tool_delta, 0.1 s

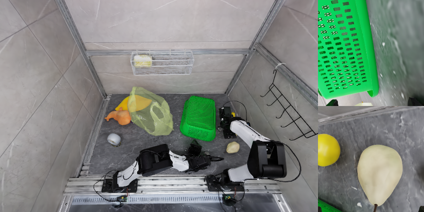R 477 775 438, 56 78 29, 1 34 -94, 90. L 227 843 356, 21 41 89, -25 90 -35, 67. Camera 883, 0 77 64, 100 0 0

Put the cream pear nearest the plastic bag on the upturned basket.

R500510503496501498501 L503468462506519492501
